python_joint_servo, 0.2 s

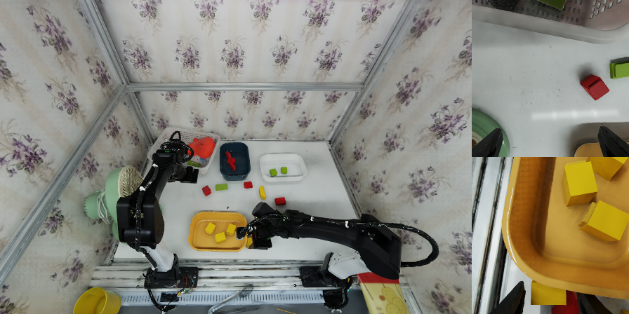R joints 55 86 43 -23 -19 -35, 125 -7 52, -5 52 -85, 99 11 0, 48. L joints -3 99 83 -60 1 1, 369 287 141, 26 -1 -97, -5 -100 0, 89. Camera -123 64 889, 64 -1 -77, -1 -100 1
right.servo_j([0.960, 1.500, 0.751, -0.403, -0.340, -0.609])
right.gripper.move(0.048)
left.servo_j([-0.057, 1.723, 1.448, -1.044, 0.014, 0.014])
left.gripper.move(0.089)

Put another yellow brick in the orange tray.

right.servo_j([0.970, 1.520, 0.739, -0.396, -0.318, -0.601])
right.gripper.move(0.049)
